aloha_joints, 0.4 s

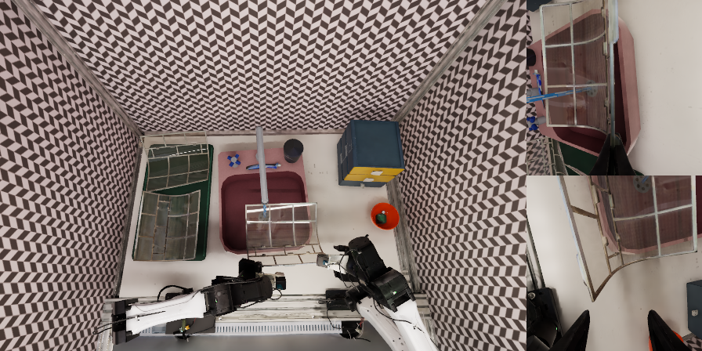R joints 26 46 60 -77 -8 -56, 144 -210 215, 32 32 -89, 94 -17 28, 51. L joints -79 68 61 -55 -24 25, 124 46 199, 47 -35 -81, -86 3 -52, 1. Camera 89 27 1150, 35 0 -94, -1 -100 0
[-1.386, 1.179, 1.068, -0.960, -0.423, 0.441, 0.01, 0.447, 0.810, 1.043, -1.343, -0.142, -0.969, 0.55]

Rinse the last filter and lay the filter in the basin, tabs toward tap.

[-1.461, 0.995, 0.929, -0.951, -0.470, 0.618, 0.00, 0.147, 1.003, 1.059, -1.419, -0.588, -1.154, 0.56]
